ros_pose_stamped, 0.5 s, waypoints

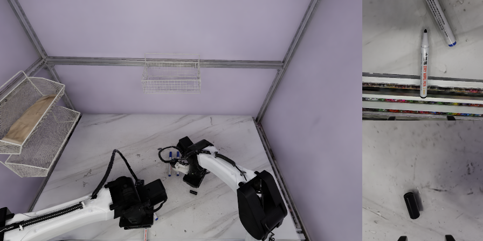R 290 -130 77, 0 -3 -100, 86 -51 1, 28. L 126 72 127, 0 0 -100, 7 -100 0, 36. Camera -43 -49 823, 68 -3 -73, -1 -100 2
right_pose: {position: {x: 0.2904, y: -0.1296, z: 0.0771}, orientation: {x: 0.869, y: 0.494, z: -0.007, w: 0.012}}
right_gripper: {position: 0.0284}
left_pose: {position: {x: 0.1259, y: 0.0722, z: 0.1265}, orientation: {x: -0.999, y: -0.033, z: -0.001, w: 0.000}}
left_gripper: {position: 0.0358}

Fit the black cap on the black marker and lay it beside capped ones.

right_pose: {position: {x: 0.2742, y: -0.1402, z: 0.0880}, orientation: {x: 0.812, y: 0.584, z: -0.007, w: 0.000}}
right_gripper: {position: 0.0288}
left_pose: {position: {x: 0.1257, y: 0.0726, z: 0.1261}, orientation: {x: -0.999, y: -0.033, z: 0.000, w: 0.001}}
left_gripper: {position: 0.0362}
